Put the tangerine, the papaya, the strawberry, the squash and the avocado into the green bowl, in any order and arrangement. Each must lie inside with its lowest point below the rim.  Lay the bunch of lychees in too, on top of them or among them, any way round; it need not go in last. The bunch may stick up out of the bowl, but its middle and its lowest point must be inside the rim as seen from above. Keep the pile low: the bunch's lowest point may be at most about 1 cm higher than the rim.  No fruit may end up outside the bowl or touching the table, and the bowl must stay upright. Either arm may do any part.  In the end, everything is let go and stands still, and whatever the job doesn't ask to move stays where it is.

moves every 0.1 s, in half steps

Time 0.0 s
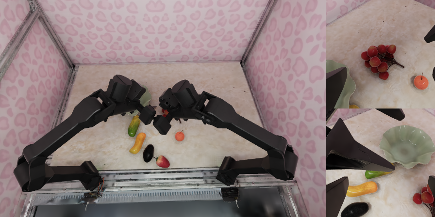C559 R491654340432562540552502586086 L482655351555561557571501430086

R512480511505506505500
R544424540521518522500
R596350563541536543500
R652292560560552558500
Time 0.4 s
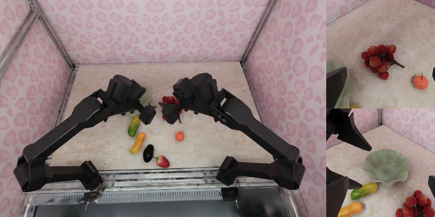C559 R499640347430546555562499579086 L482655351555561557571501430086

R699268527573562561500
R725274475578566558500
R718306426572562551500
R676358403561550538500
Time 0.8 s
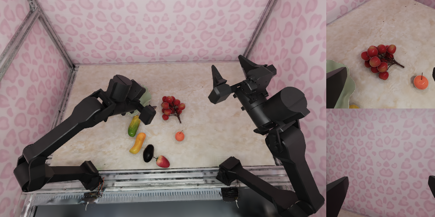C559 R546592342462475589592499539086 L482655351555561557571501430086

R610418422540532522500
R544468463517512508500
R507498496
hold
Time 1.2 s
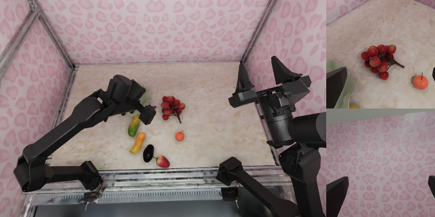C559 R556584334473461588596500530086 L482655351555561557571501430086

hold
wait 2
L496528509491494504500
L478600530467478517500
L451682541441458531500
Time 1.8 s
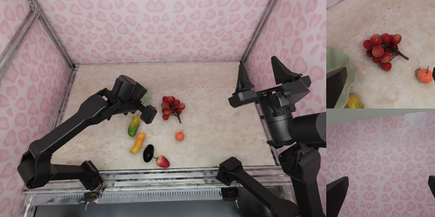C559 R556584334473461588596500530086 L480662353550568554575498434086

L418730531424442539500
L396728505422436540500
L395684482434444535500
L427612478457462524500
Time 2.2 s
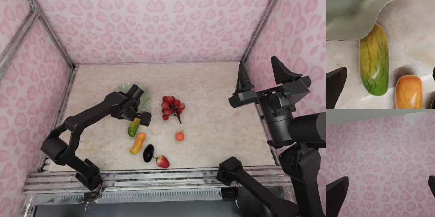C559 R556584334473461588596500530086 L459708354508598519597497475086

L470544488483484510500
L494506499
hold
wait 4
L498510508500496500484
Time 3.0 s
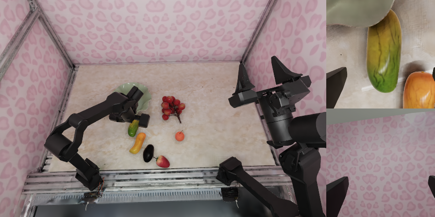C559 R556584334473461588596500530086 L457712353505599515598498479081

L497520514500492500484
L496526516500490500495
L497522512500492500507
L498524508
